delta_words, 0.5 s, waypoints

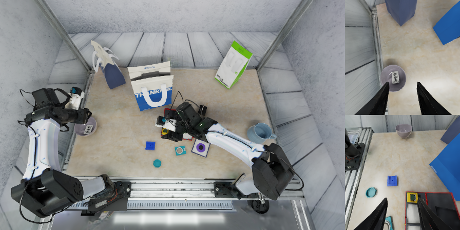R -38 716 253, -75 66 8, 11 0 99, 57. L -418 665 323, 3 86 50, 98 6 -17, 52. Camera 850, 0 90 43, 100 0 0

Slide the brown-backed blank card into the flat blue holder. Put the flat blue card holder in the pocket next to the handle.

R right 119 up 14 away 90 tipnear 7 cw 6 tipright 26 close 4 L right 133 up 65 near 15 tipnear 14 cw 30 tipleft 6 open 5
